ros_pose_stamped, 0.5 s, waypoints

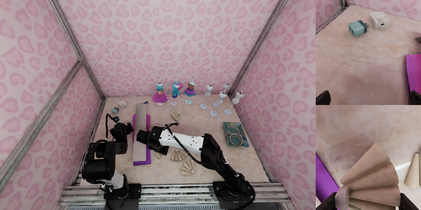R 214 92 77, 21 -11 -97, -38 -92 2, 70. L 385 358 74, 84 26 -47, 34 -94 8, 93. Camera -105 90 878, 64 1 -77, -2 -100 -2
right_pose: {position: {x: 0.2139, y: 0.0915, z: 0.0770}, orientation: {x: 0.974, y: -0.193, z: 0.112, w: 0.033}}
right_gripper: {position: 0.0704}
left_pose: {position: {x: 0.3853, y: 0.3581, z: 0.0738}, orientation: {x: -0.840, y: -0.167, z: -0.514, w: 0.056}}
left_gripper: {position: 0.0932}

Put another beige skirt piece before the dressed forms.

right_pose: {position: {x: 0.3646, y: -0.0448, z: 0.0691}, orientation: {x: 0.982, y: -0.053, z: 0.180, w: 0.010}}
right_gripper: {position: 0.0687}
left_pose: {position: {x: 0.3853, y: 0.3581, z: 0.0738}, orientation: {x: -0.839, y: -0.166, z: -0.514, w: 0.056}}
